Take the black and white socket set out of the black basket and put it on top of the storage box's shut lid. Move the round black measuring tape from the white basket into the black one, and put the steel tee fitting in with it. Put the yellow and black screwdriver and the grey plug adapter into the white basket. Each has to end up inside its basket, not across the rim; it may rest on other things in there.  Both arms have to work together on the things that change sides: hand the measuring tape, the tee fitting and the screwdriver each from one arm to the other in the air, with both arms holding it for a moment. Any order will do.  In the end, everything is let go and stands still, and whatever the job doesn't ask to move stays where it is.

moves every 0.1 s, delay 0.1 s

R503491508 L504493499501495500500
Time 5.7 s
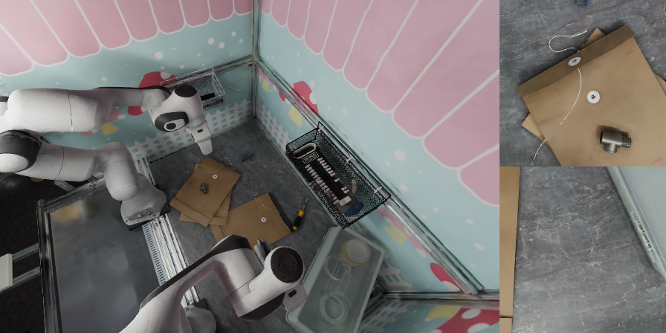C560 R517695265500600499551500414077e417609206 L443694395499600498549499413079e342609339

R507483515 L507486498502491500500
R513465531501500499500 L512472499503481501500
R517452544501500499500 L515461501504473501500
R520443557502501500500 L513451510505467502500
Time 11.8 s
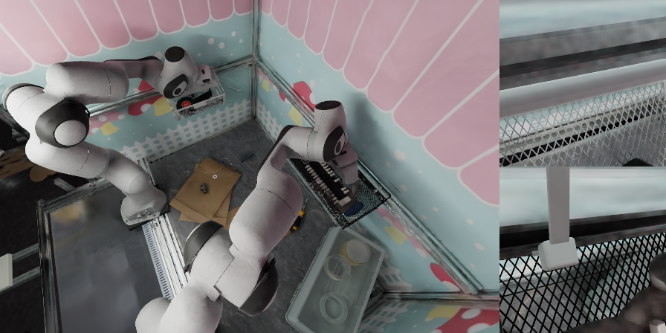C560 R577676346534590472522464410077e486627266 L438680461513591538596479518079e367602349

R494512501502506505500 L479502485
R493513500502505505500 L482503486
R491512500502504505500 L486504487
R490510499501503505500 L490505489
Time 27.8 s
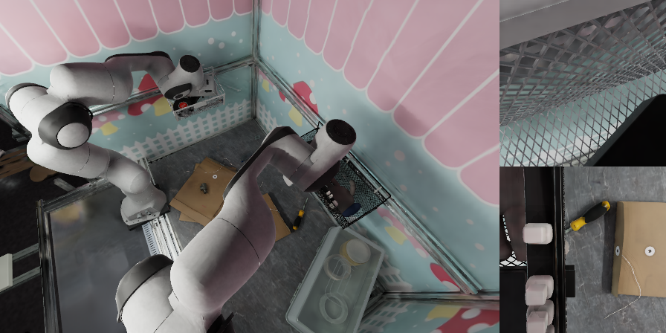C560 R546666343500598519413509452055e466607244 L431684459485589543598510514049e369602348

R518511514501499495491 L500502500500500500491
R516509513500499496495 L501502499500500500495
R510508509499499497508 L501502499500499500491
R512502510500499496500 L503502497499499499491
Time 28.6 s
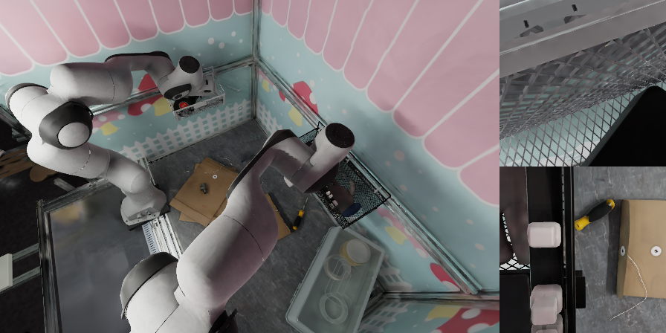C560 R547669344501598520413511452047e467608246 L430684460484589543598510514045e369602349

R512497509500499497500 L503502497
R510497507 L503502497
R508497504 L503502497
R505498501 L503502497
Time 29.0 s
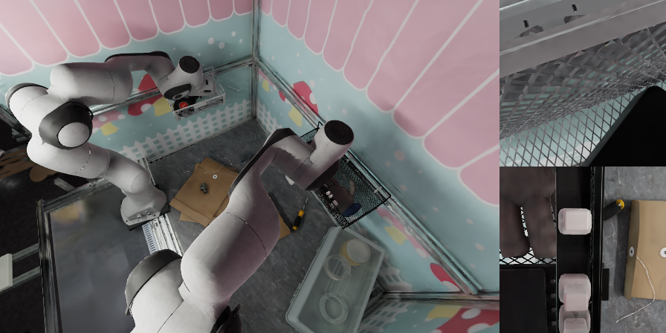C560 R550669347503598520414513451047e469609247 L430684460484589543598510514045e369602349

R502498498 L503502497
R499499497 L503502497
R498499497 L503502497
R497499498 L503502497
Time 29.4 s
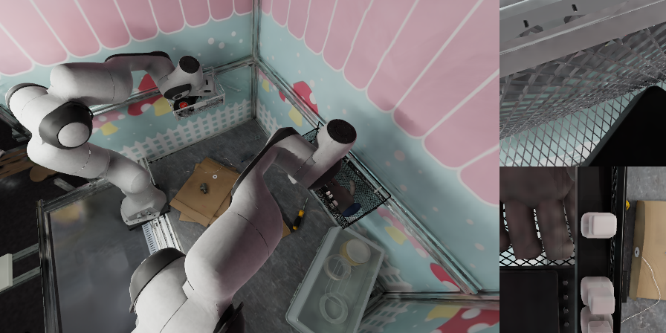C560 R551669347504598521414514451047e470609248 L430684460484589543598510514045e369602349

R497499498 L503502497
R497499498 L503502497
R498499498 L503502497
R498499498 L503502497
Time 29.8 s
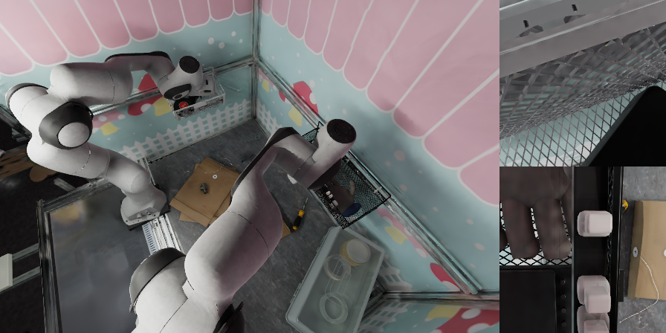C560 R550669347503598520414513451047e470609248 L430684460484589543598510514045e369602349

R499499498 L503502497
R499499498 L503502497
R499499498500500499460 L503502497
R499499498500500499460 L503502497
R499499498500500499470 L503502497
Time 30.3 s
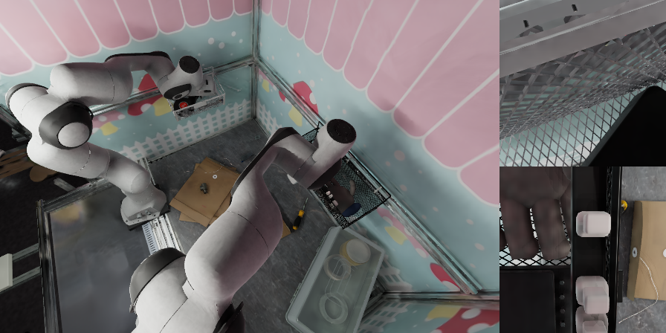C560 R550669347503598520414513451014e470609248 L430684460484589543598510514045e369602349

R499499498500500500486 L503502497
R499499498500500500486 L503502497
R499499498500500500486 L503502497
R499499498 L503502497
R499499498 L503502497
R499499498 L503502497
R499499498 L503502497
R498499499 L503502497
R498500499 L503502497
R498500499 L503502497
L503502497
L503502497
L503502497
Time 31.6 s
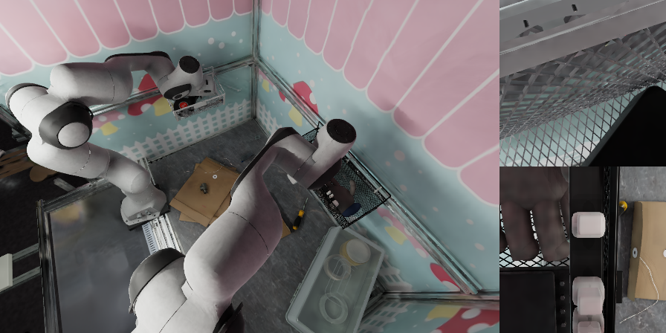C560 R551668347504598520413513452014e469609247 L430684460484589543598510514045e369602349

L503502497
R503494500 L503502497
R508487501 L503502497
R508468501 L503502497
R508451502 L503502497
R506436503 L503502497
R505429504500498499490 L503502497
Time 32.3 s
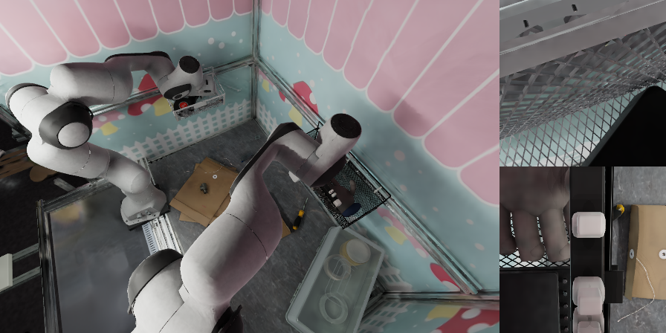C560 R550659345503598519413512451014e469609247 L430684460484589543598510514045e369602349

R496441486495488500490 L503502497
R487455469490478501490 L503502497
R481473454486470502490 L503502497
R479484445485466502490 L503502497
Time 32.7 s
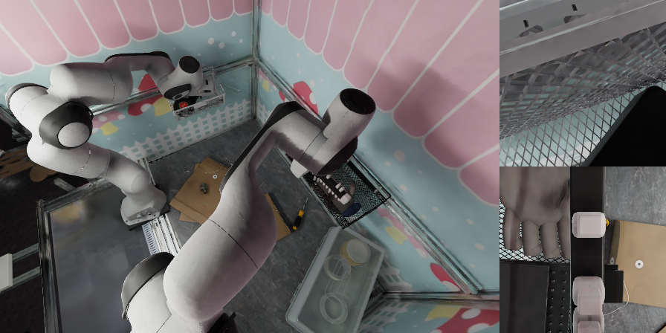C560 R546644338500599512421507440014e467608245 L430684460484589543598510514045e369602349

R484494441484464502490 L503502497
R488502439484463502490 L503502497
R499511439484462503490 L503502497
R508517440484462503490 L503502497
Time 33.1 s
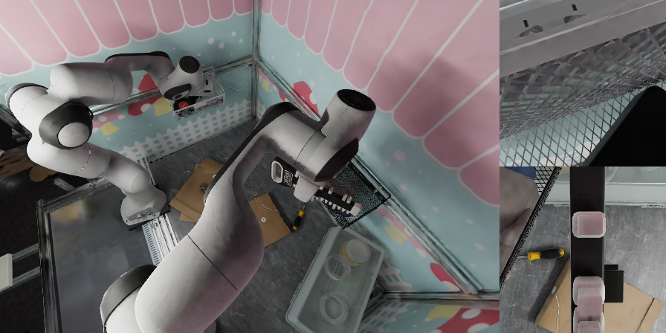C560 R540641316496599490452489413014e461605239 L430684460484589543598510514045e369602349

R522524442483462503490 L503502497
R531529445483462503490 L503502497
R536532447483462504490 L503502497
R539532450483462504490 L503502497
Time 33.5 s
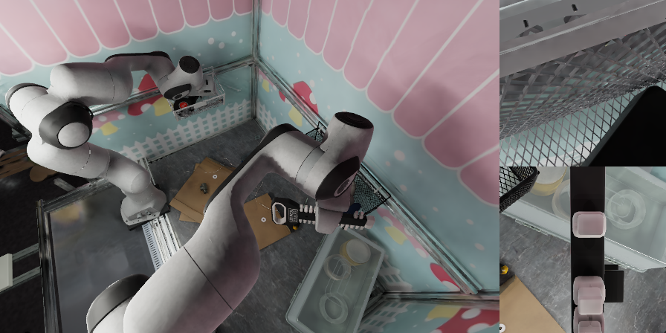C560 R546648297500595469488469406014e458604235 L430684460484589543598510514045e369602349

R541532451484462503490 L503502497
R541531452484461503490 L503502497
R540530452484461503490 L503502497
R539529451484461503490 L503502497
